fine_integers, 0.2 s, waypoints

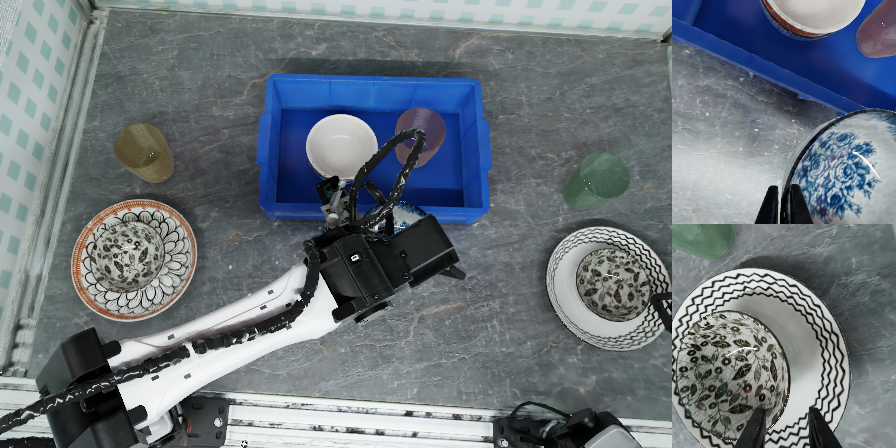R 213 -442 101, 46 11 -88, -24 -94 -25, 27. L 249 19 151, 44 -1 -90, 40 -89 21, 5. Camera 74 53 846, 29 1 -96, 7 -100 1
21250,-44205,10059,-28406,4442,-6667,2730,24926,1908,15106,28755,6850,6605,477

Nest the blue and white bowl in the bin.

21251,-44203,10059,-28411,4471,-6669,2802,28069,3872,19351,28253,7525,6992,0
